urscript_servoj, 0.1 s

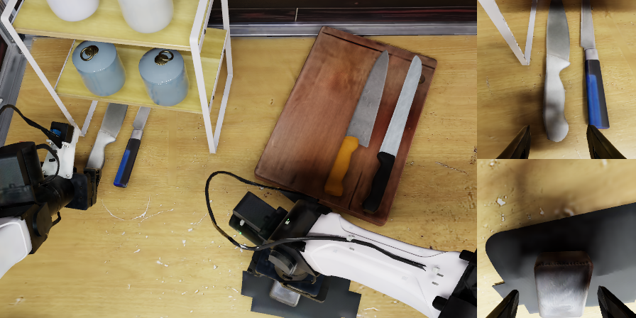R joints 54 101 64 -52 0 75, 178 -55 37, 0 0 -100, -36 -93 0, 76. L joints 9 83 34 3 13 13, 359 329 64, 70 -10 -71, -14 -99 0, 53. Camera -3 -5 855, 44 5 -90, 3 -100 -4
servoj([0.9430, 1.7704, 1.1191, -0.9017, 0.0055, 1.3055]) # right
rq_move(32) # right
servoj([0.1632, 1.4506, 0.5950, 0.0567, 0.2278, 0.2230]) # left
rq_move(100) # left

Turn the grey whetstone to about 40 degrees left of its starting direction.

servoj([0.9408, 1.7848, 1.0805, -0.8575, 0.0048, 1.2980]) # right
rq_move(31) # right
rq_move(99) # left
